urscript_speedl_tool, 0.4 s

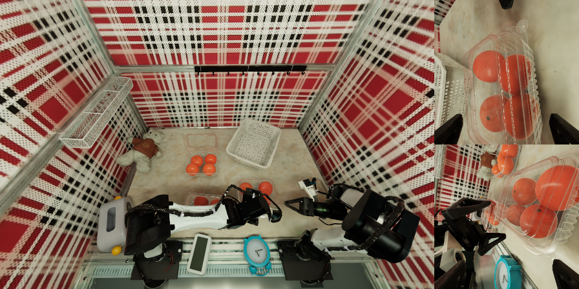R 308 665 209, -90 34 28, 41 88 24, 94. L 173 684 222, 52 70 49, -11 62 -78, 94. Camera 796, 0 77 64, 100 0 0

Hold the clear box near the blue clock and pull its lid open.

speedl(in_tool([0.017, 0.010, 0.004, 0.01, -0.10, -0.05]), a=5) # right
rq_move(0) # right
speedl(in_tool([-0.005, -0.031, 0.039, 0.09, -0.21, -0.23]), a=5) # left
rq_move(0) # left
